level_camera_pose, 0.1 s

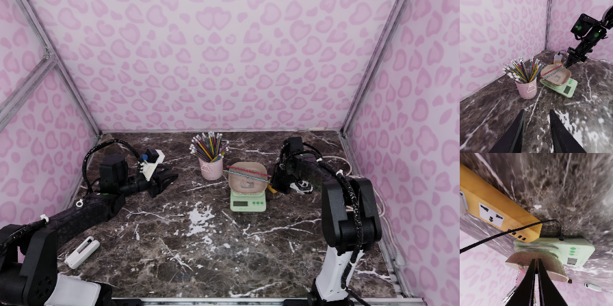R 145 809 537, -31 89 32, -30 23 -93, 5. L -200 692 502, 77 31 56, 59 0 -81, 38. Camera 886, -1 76 64, 100 2 0
R536702384469589532470523407005 L450673376577531556559500419038

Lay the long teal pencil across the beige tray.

R536702385469589533470524408000
